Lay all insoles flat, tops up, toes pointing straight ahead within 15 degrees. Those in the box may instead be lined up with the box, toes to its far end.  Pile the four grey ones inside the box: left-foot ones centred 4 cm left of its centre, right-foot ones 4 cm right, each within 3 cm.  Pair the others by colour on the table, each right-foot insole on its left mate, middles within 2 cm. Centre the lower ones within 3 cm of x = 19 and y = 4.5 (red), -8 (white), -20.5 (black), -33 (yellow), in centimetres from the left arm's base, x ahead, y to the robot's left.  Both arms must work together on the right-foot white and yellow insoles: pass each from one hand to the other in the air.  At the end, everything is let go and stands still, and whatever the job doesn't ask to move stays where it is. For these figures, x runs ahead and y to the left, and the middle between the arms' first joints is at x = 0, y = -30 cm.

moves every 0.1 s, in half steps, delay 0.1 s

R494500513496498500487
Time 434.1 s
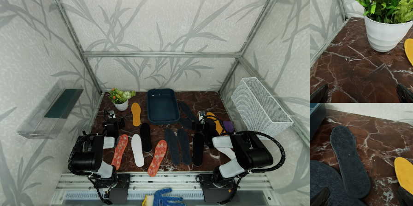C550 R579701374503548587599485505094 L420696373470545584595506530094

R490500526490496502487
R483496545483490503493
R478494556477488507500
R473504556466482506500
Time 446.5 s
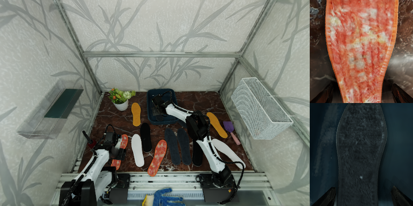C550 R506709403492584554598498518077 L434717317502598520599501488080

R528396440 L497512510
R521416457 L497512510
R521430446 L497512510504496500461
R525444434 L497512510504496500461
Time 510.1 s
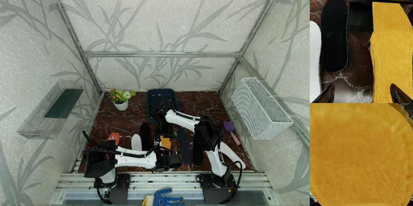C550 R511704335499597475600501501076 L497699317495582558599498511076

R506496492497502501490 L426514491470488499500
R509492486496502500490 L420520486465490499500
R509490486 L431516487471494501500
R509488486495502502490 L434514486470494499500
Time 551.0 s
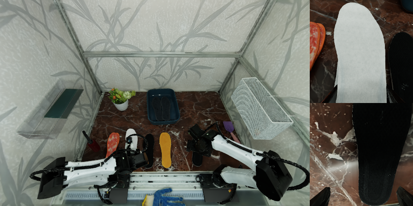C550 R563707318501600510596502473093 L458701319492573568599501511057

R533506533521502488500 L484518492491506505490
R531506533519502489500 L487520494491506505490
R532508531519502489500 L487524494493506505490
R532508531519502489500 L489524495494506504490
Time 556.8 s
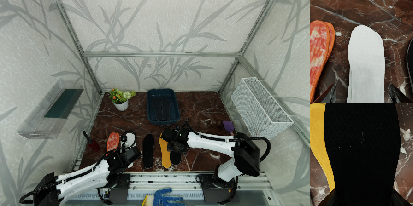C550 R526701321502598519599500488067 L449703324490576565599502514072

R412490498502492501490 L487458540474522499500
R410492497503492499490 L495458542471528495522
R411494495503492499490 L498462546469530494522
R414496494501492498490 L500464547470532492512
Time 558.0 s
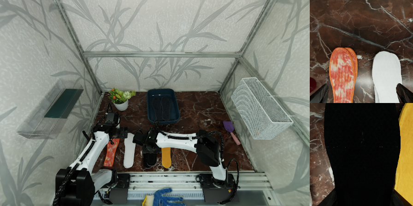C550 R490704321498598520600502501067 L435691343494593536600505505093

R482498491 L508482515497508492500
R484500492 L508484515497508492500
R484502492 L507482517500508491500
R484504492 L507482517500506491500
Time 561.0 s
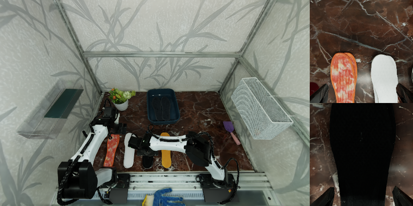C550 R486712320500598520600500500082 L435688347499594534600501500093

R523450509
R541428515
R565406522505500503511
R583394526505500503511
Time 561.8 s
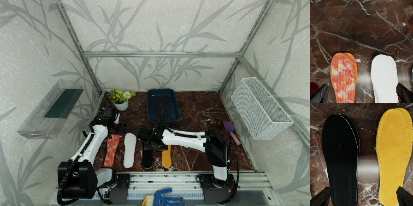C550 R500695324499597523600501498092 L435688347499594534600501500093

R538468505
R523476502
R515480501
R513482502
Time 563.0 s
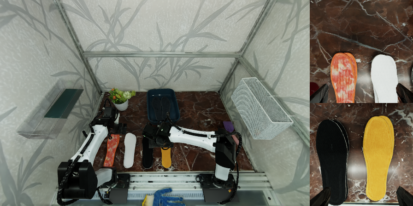C550 R505691325500597523600500500092 L435688347499594534600501500093

hold
hold
hold
hold
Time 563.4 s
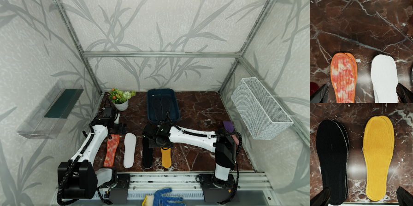C550 R505691325500597523600500500092 L435688347499594534600501500093

hold
hold
hold
hold
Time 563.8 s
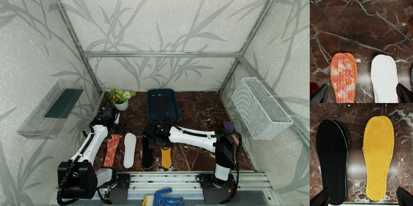C550 R505691325500597523600500500092 L435688347499594534600501500093

hold
hold
hold
hold
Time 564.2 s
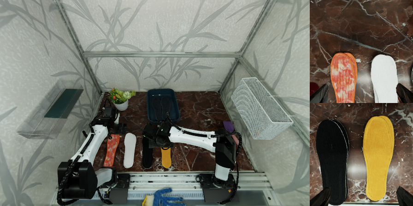C550 R505691325500597523600500500092 L435688347499594534600501500093

done
